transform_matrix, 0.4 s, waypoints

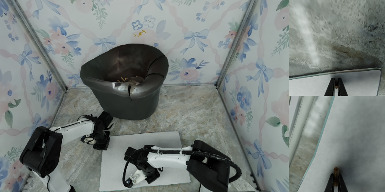R 117 -58 17, 0 0 -100, 85 53 0, 6. L 268 185 17, 0 0 -100, 99 -12 0, 5. Camera -115 -73 876, 66 3 -75, 0 -100 -4
right matrix: -0.532 0.846 -0.001 0.117 0.846 0.532 -0.005 -0.058 -0.003 -0.003 -1.000 0.017; gripper: 0.006
left matrix: 0.122 0.993 -0.002 0.268 0.993 -0.122 -0.005 0.185 -0.005 -0.002 -1.000 0.017; gripper: 0.005

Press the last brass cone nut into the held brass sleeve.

right matrix: -0.212 0.944 -0.253 0.128 0.922 0.279 0.268 -0.054 0.323 -0.177 -0.930 0.090; gripper: 0.000
left matrix: 0.422 0.873 0.245 0.258 0.893 -0.354 -0.277 0.161 -0.155 0.336 -0.929 0.092; gripper: 0.001
